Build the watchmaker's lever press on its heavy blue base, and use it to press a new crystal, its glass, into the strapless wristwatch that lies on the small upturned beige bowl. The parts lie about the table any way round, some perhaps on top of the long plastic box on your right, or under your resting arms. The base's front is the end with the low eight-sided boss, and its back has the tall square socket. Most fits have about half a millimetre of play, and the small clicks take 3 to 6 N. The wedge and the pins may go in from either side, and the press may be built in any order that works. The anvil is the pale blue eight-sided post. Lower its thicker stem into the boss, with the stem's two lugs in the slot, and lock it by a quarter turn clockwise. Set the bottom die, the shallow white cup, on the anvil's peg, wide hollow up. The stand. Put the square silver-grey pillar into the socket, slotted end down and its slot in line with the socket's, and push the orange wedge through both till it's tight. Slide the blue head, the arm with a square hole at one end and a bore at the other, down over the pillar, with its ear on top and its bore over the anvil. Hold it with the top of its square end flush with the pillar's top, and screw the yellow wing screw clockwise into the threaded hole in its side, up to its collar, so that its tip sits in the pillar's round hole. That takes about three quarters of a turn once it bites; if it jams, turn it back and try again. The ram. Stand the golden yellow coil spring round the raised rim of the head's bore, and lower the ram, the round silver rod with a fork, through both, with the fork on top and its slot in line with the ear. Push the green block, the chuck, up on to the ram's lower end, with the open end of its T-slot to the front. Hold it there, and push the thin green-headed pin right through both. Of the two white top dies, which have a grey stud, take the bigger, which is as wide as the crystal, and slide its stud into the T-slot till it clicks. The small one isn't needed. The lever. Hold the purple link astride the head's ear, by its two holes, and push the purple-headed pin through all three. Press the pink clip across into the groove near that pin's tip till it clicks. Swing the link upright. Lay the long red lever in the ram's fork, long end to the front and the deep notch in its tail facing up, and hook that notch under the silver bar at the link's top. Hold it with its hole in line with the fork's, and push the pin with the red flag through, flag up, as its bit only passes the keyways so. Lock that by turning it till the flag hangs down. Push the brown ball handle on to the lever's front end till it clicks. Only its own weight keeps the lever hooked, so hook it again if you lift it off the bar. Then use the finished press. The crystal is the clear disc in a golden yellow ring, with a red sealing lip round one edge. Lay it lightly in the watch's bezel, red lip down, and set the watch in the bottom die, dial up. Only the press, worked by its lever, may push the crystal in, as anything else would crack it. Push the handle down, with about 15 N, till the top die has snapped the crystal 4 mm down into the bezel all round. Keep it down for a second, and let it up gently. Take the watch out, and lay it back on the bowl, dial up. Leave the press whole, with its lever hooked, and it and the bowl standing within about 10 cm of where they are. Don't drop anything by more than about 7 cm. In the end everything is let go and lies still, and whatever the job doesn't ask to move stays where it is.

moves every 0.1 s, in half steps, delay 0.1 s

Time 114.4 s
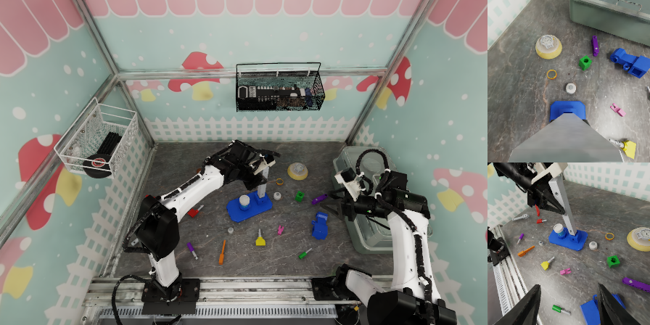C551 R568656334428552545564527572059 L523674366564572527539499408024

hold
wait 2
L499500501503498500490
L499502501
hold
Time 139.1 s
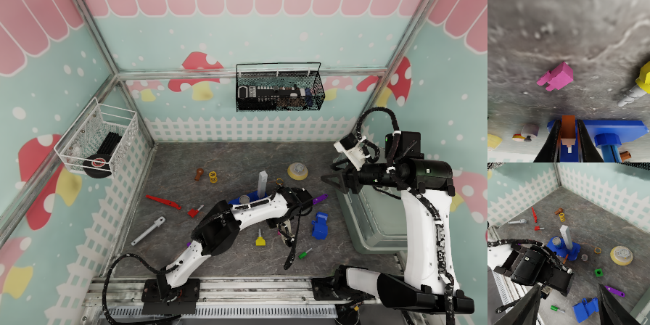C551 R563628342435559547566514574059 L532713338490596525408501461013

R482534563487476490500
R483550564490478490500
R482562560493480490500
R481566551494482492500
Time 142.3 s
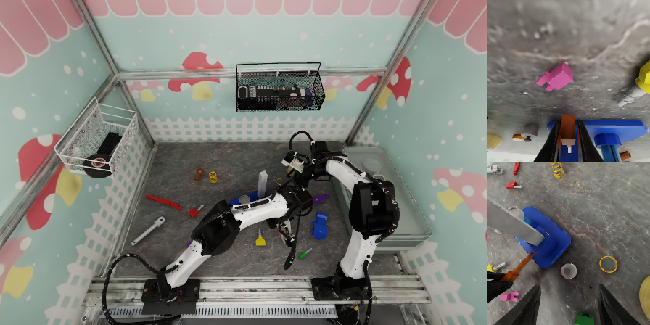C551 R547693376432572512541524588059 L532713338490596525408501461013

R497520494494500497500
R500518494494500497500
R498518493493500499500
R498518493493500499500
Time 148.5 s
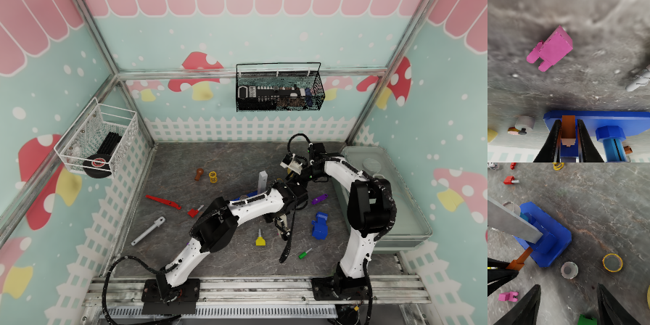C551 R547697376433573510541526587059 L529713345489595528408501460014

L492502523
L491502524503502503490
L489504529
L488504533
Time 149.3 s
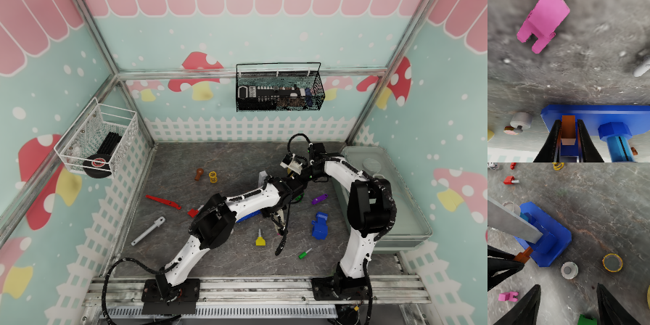C551 R547697376433573510541526587059 L527713349491596526408501462014

L488504533507498504490
L488504536507498504490
L488504538507498504490
L485504541507496504490
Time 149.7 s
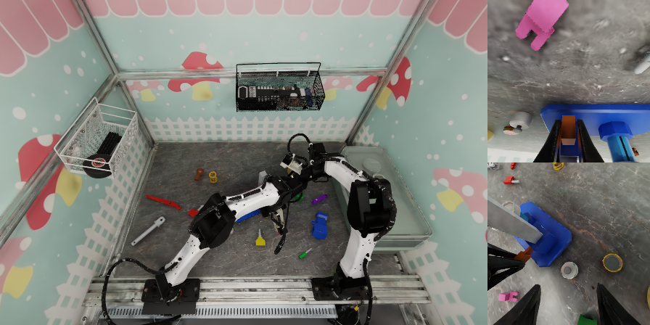C551 R547697376433573510541526587059 L526713350491596525408501462014

L483506544509496505490
L481506543511496505490
L481506543511496505490
L481506543511496505490
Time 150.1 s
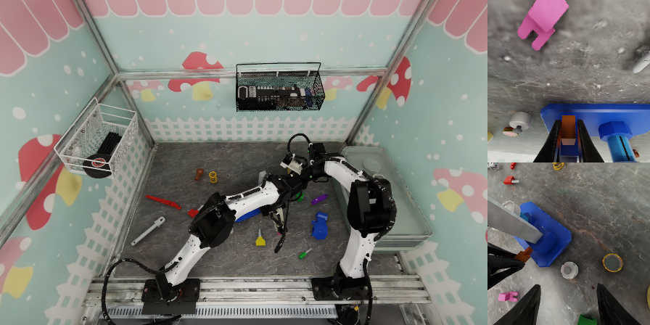C551 R547697376433573510541526587059 L526712350491597523408501462014

L481506543511496505490
L481506543513496507490
L481506543511496505490
L483506541511496505490
L485506536511498505490
L488506530512500508490
L491506521510500507490
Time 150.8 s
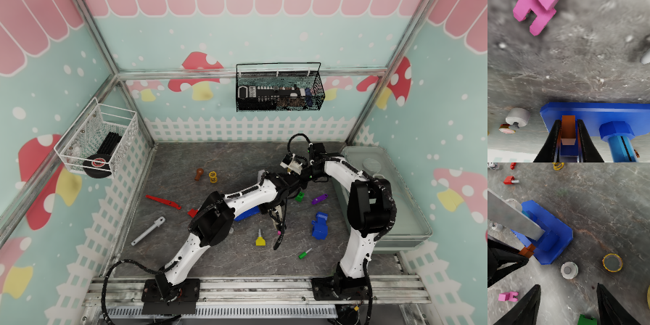C551 R547697376433573510541526587059 L525713353492597524408502460014

L493504516507500507490
L496502510506500506490
hold
L505500491
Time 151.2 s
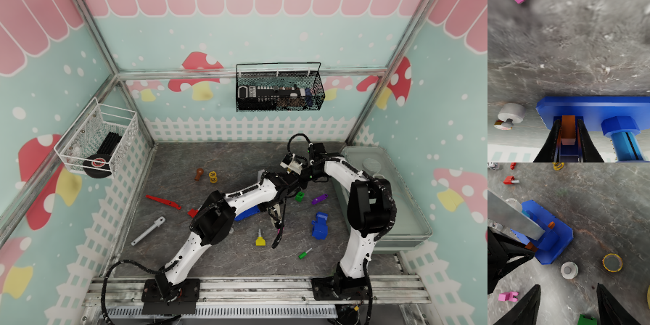C551 R547697376433573510541526587059 L524713357488595529408501460014

L505498489
L505498489
L505498489
L507498490
L507498490
L507498493
L507498493
L505498491497500497514
L505498491497500497511
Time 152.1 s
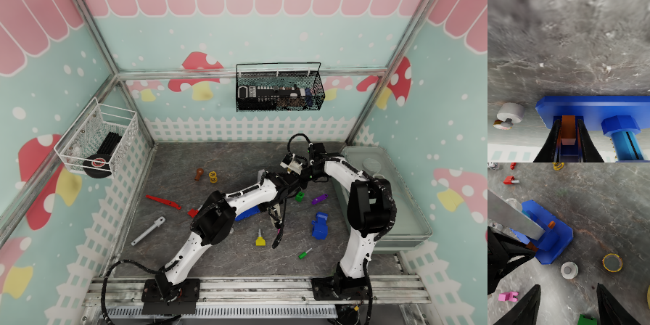C551 R547697376433573510541526587059 L523713357487595530408500460014

L504498493497500497509
L502504486493500496500
R508504491493508496500 L497498483492500500500
R515508484487518490500 L492492482492500503500
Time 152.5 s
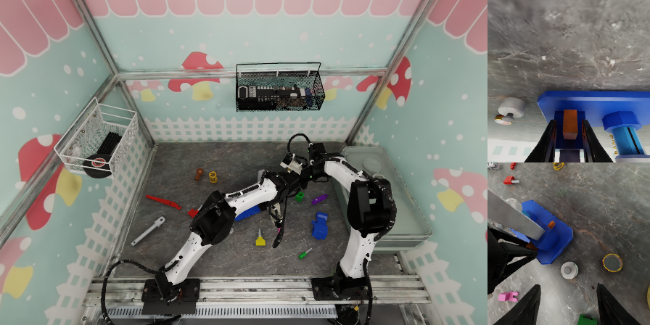C551 R547697376433573510541526587059 L523712358487594532409501459024

R528508468478530485500 L495470476492500503500
R538508451473536479500 L504452473493498499500
R542496441471540478500 L512444470490490488500
R547488437473542477500 L516448466488484478500
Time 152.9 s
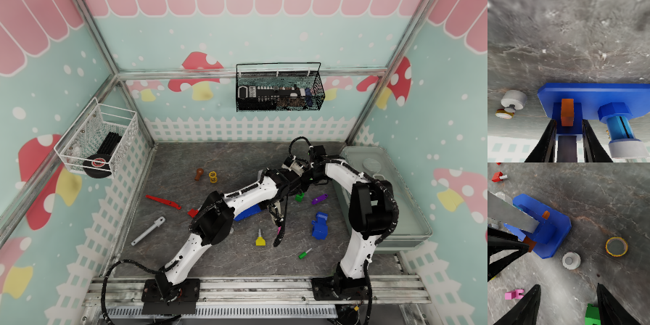C551 R550699372439579509553532579059 L523708357486594531409500458024

R548490432471542478513 L509448459484478468500
R552494428470544477513 L505438457482472461500
R552496428467544477508 L497428453482468458500
R552496425467544477500 L497426453482468455500
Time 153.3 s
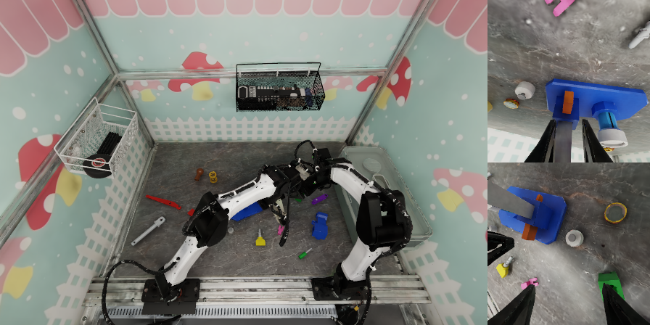C551 R555697364449585510570534563071 L525700353494596526415509449024

R555496425467544477500 L488430452481466457540
R558496422468544475500 L483432451481466457540
R560496422467544474500 L482430450481466457525
R560496422467544474500 L482426447479466455500
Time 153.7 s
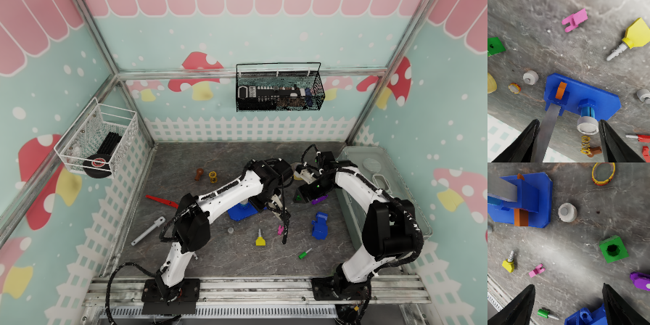C551 R561696356460591507583534544072 L521689346508598521427520434064

R547498439474534481500 L493448461484476465500
R544500440476532482500 L492450459484478465500
R545500438474534481500 L489450456484476465500
R540500444480528484500 L488462461485480472500
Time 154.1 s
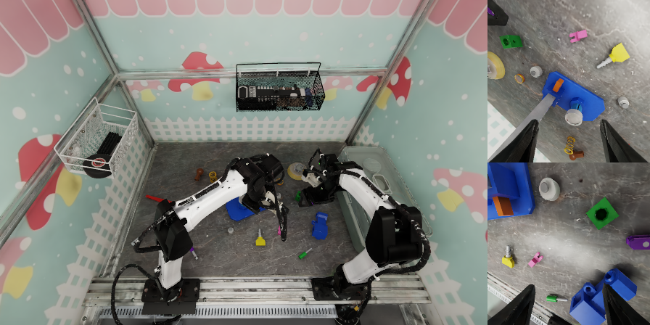C551 R566695350468595503591530528072 L518679342519596518439526425066

R541498442478530482500 L486444459487478468500
R542500441477534481500 L485438458485476464500
R537500447480530484500 L486454462485480469500
R540502444478532482500 L483446459485480466500
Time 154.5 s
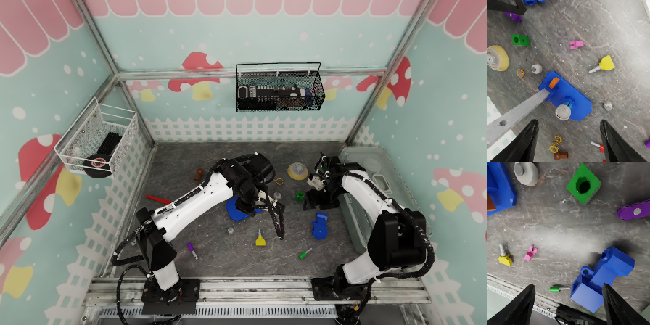C551 R570695344475597497596525511072 L513670335530594517454529416066

R538504443477534481500 L483442457484478465500
R536504448480528484500 L488456461487482471500
R534508447477532481500 L486446459487480468500
R534510447475534479500 L483444457484476465500
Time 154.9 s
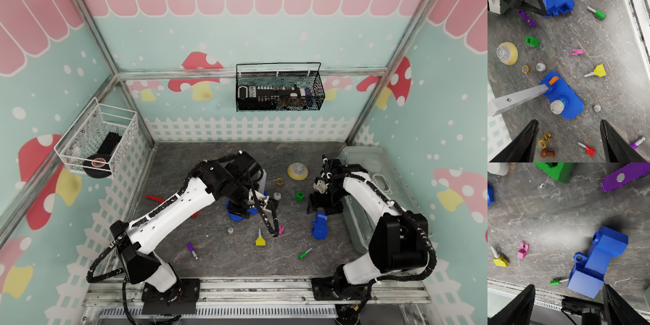C551 R574696339481598492598519496072 L509661330540590518468532411066

R529510453480528484500 L489458465485482472500
R527516454478530482500 L486450462485478466500
R524520454477532481500 L485446461484476465500
R523526456476532482500 L481440457483472459500
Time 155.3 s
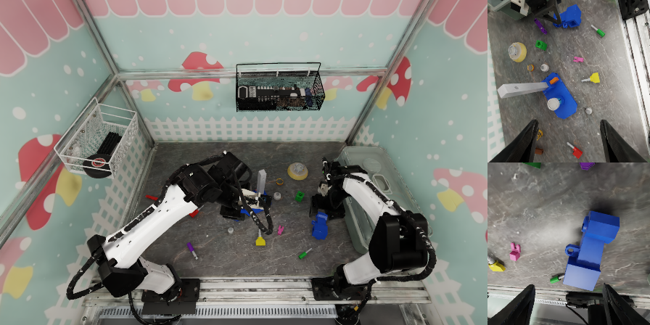C551 R576697336485598487598513482072 L505653325549585520483531406066

R519530457476528482500 L482430458485470455500
R515530461477522486500 L486434462483468454500
R512526464480516486500 L495440470483468454500
R511518471484510490500 L508460483486478465500
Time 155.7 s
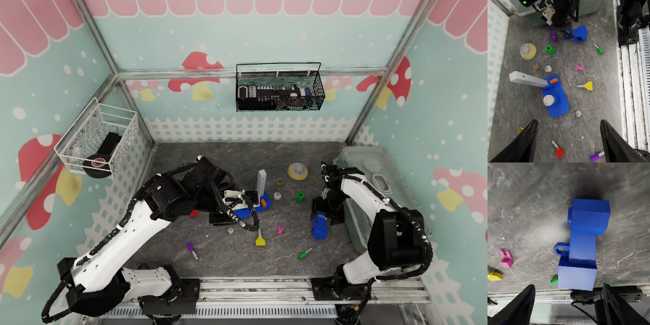C551 R577701333488597480595506469072 L500643319559576525505528404066

R509512476488506492500 L514462488488480464500
R511508477490502493500 L515464493491480463500
R509506479491502495500 L517468491494484466500
R509506479491500495500 L518460492495480462500
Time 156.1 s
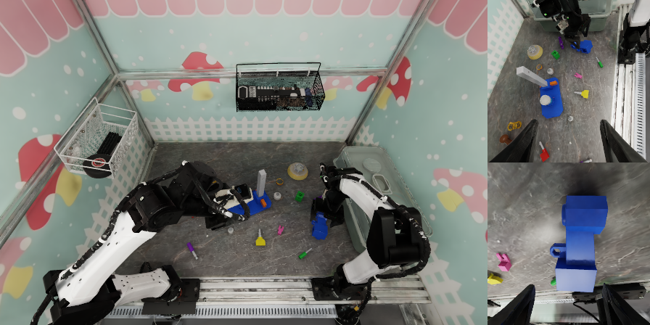C551 R577702333488597478594504466072 L498638317566570529522520404066

R509506479491500495500 L520460500496476460500
R509506479491500495500 L521468504496480466500
R507504481493500496500 L524474509498480468500
R504500487 L529478513498480465500
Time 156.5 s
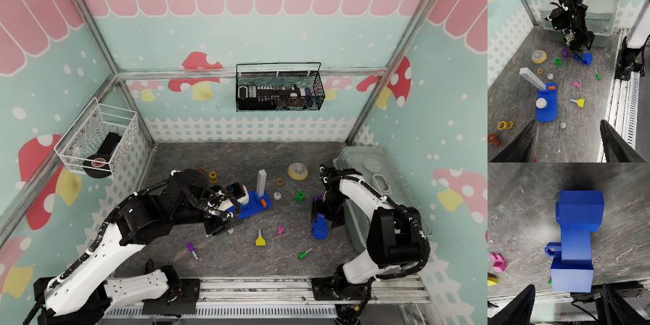C551 R578703331490597476594501466072 L498635315571562535534513407066

R503498494 L527490509499486472500
R500498497 L524492507499490477500
L524488507502494480500
L523488505504498484500
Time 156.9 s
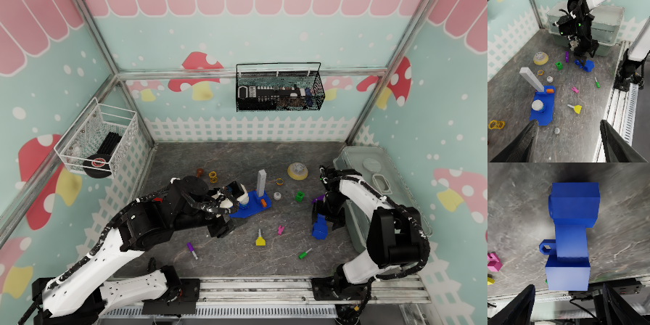C551 R579703330491596474594499466072 L500636315573557538542507409066

L517488505504500487500
L516484504505502489500
L516484504505502489500
L516486504507502490500
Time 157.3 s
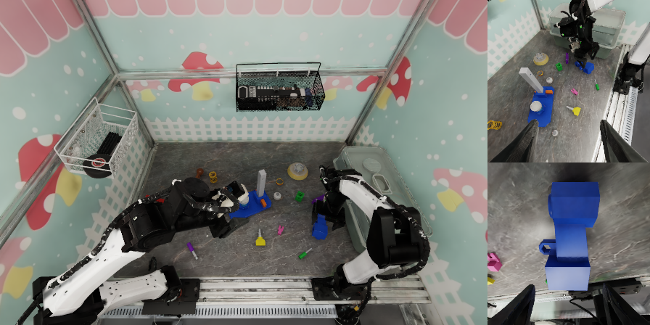C551 R579703330491596474594499466072 L501636315573556539543506410066

L514486502507502490500
L511488503505502491500
L509488503504502493500
L506492503
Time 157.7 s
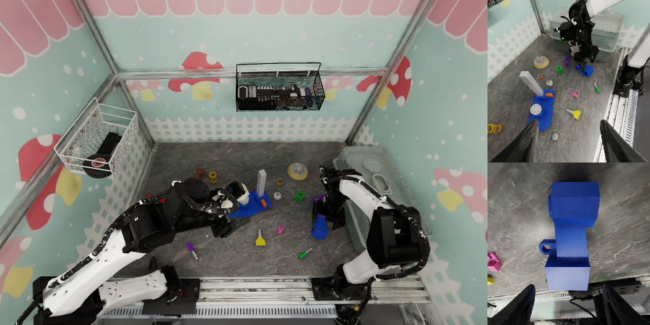C551 R579703330491596474594499466072 L502635316575553539543506410066

L504496501
hold
hold
hold
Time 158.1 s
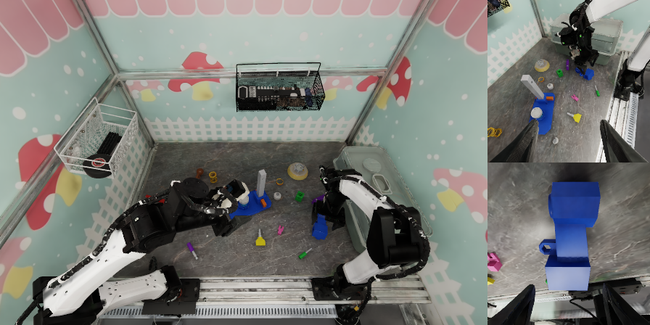C551 R579703330491596474594499466072 L502634316576551540543506410066

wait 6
R497516503504500501500
R496530504
R497534506506500500500
R496532507507500501500
R497530509507500501500
